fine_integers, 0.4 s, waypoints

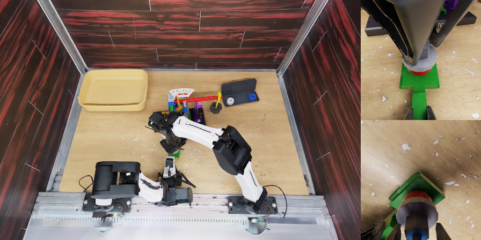R 232 25 59, 1 -3 -100, 62 -78 3, 36. L 167 36 24, 92 -8 -39, -8 -100 1, 14. Camera -137 -15 981, 49 2 -87, 2 -100 -1
23171,2545,5861,29350,10237,31,3610,16654,3604,2361,25723,-938,17037,1373

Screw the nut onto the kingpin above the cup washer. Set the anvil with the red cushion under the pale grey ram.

23368,2745,5653,29388,10243,183,3586,16574,3577,2385,25680,-1131,17169,0
